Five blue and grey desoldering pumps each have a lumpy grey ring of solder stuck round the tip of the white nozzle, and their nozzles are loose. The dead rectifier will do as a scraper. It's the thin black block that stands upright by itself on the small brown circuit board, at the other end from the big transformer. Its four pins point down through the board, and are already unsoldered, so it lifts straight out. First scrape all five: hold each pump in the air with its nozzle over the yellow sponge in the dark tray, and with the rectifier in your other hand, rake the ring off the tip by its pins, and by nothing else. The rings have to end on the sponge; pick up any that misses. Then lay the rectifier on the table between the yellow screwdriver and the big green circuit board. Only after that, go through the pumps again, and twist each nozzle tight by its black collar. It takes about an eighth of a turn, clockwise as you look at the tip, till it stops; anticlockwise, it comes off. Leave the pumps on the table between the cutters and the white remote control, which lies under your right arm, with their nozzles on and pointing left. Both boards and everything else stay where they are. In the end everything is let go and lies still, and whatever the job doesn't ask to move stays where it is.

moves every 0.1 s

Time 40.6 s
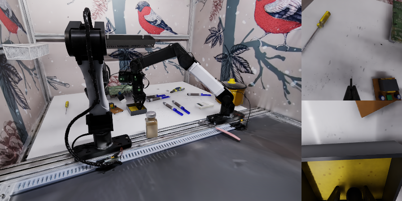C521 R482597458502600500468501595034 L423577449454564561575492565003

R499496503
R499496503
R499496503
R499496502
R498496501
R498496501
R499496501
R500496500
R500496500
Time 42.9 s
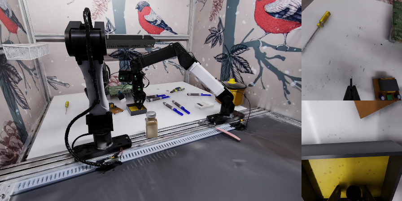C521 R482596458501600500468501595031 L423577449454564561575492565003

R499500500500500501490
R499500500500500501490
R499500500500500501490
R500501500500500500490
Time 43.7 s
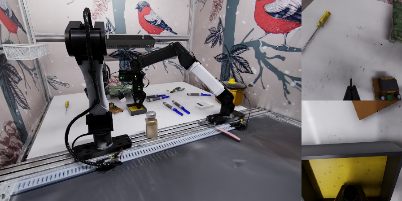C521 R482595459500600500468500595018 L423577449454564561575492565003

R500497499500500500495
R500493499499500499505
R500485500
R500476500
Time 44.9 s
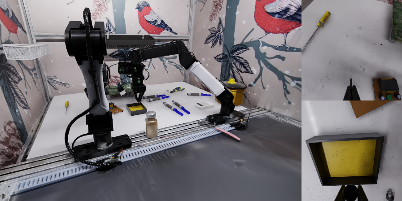C521 R482585459501600500468500595018 L423577449454564561575492565003

R499498499
hold
hold
R500502499
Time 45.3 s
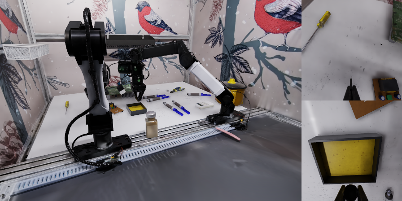C521 R482584458501600500468501595018 L423577449454564561575492565003

R500503499
R500502500
R500502500
R500502500
R500503500
R500503500
R500502500
R500502500
R500502500
R500502500
R500502500
R500502500
R500502500
R500502500
R500502500
R502502502500504500500
R505502505500507500500
R510501508500514500500
R515500513500520500500
R517494517501525501500
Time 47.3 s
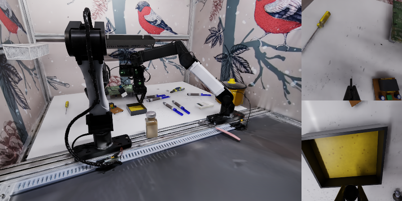C521 R485588460505600498478503598018 L423577449454564561575492565003

R516485518502527504500
R514479518503529506500
R514479518503529506500
R514482518503530505500
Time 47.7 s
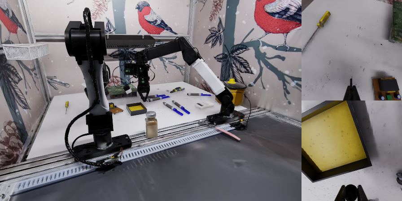C521 R491587465504600498504502600018 L423577449454564561575492565003

R516486518502531504500
R517487518502531503500
R517486517502530503500
R517485517503530504500
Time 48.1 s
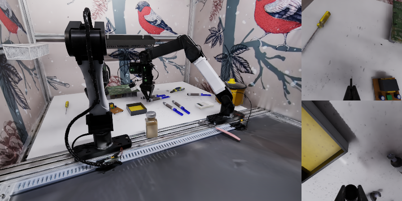C521 R497587471504600498531501595018 L423577449454564561575492565003

R517485517503530504500
R518485517503530504500
R517486518503531504500
R518487518503531503500
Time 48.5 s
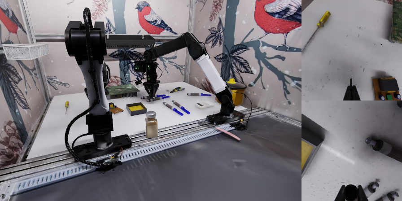C521 R502586476503600498556500583018 L423577449454564561575492565003

R518487517503531503500
R518487517503530503500
R518487517503530503500
R518487517503530503500
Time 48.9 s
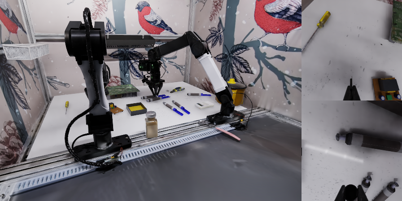C521 R508585481503600497577499564018 L423577449454564561575492565003

R518487517503530503500
R519488517503530503500
R520488517503530502500
R520488517503530502500
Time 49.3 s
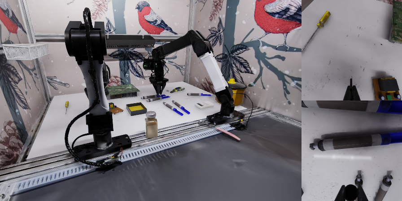C521 R513584486502600497591499541018 L423577449454564561575492565003

R520488517503530502500
R520489516503530502500
R520489516503530502500
R520490516503530502500
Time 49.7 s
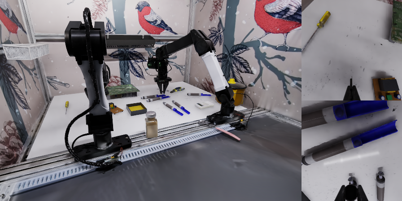C521 R519584491502600496599499514018 L423577449454564561575492565003

R520491516504530502500
R521492516504530501500
R520492516504530501500
R520492517504530501500
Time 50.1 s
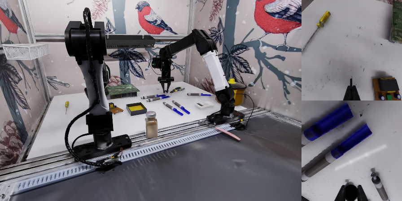C521 R524584496501600496599499486018 L423577449454564561575492565003

R521492517504530501500
R522492517504530501500
R522492517504530501500
R521492517504530501500
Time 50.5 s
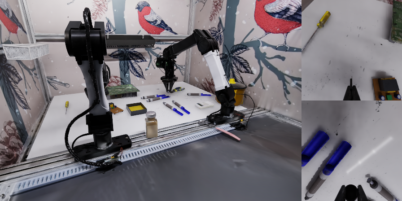C521 R530585501500600496591498460018 L423577449454564561575492565003

R521493516504530501500
R521493515503530500500
R521493515503530500500
R522493516503530500500
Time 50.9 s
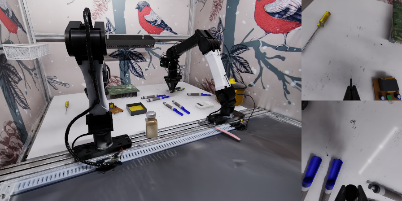C521 R536585506500600497577498436018 L423577449454564561575492565003

R522494516503530500500
R521494516503530500500
R521495516503530500500
R520495516503530499500
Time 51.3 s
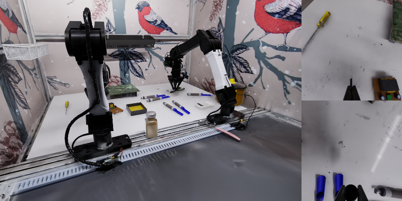C521 R542586511499600497556498417018 L423577449454564561575492565003

R520496517503530499500
R520497518503530499500
R521498519503530499500
R521499519502530499500
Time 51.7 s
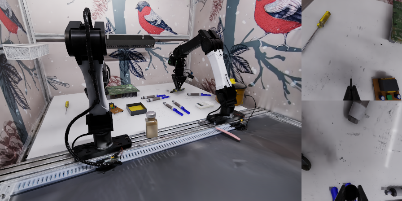C521 R548585516498600499532500405018 L423577449454564561575492565003

R521501518501530498500
R519504517501529498500
R518507514500527498500
R514506508500519498500
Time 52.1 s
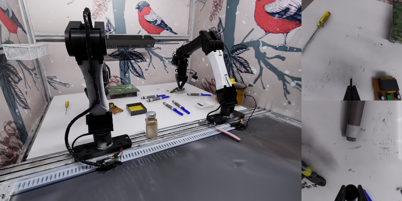C521 R553586521498600499506499400018 L423577449454564561575492565003

R510509507500514498500
R507510505501510498500
R506512505501509498500
R507511504501508498500
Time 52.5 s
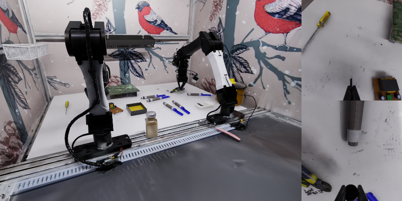C521 R553587523497600500498500400018 L423577449454564561575492565003

R508512501500506498500
R508514498499504497500
R508516496498503497500
R507517496498503497500
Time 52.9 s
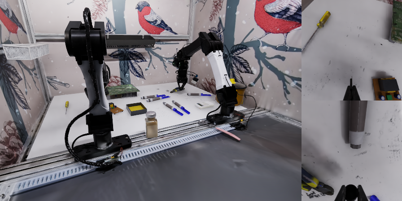C521 R553590524497600501496501400018 L423577449454564561575492565003

R507514496498503497500
R507511497499503497500
R507508497499503497500
R507507496499503497500
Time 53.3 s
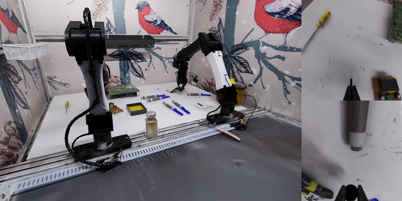C521 R553591524497600501496501400018 L423577449454564561575492565003

R507506496499503497500
R508507495498503497500
R507505496499502497500
R506503499
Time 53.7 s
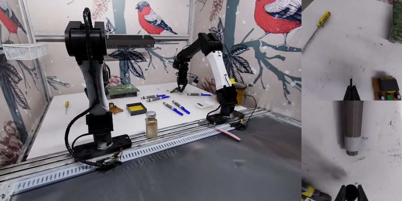C521 R554592523498600500494500400018 L423577449454564561575492565003

R504502500
R502500501
hold
hold
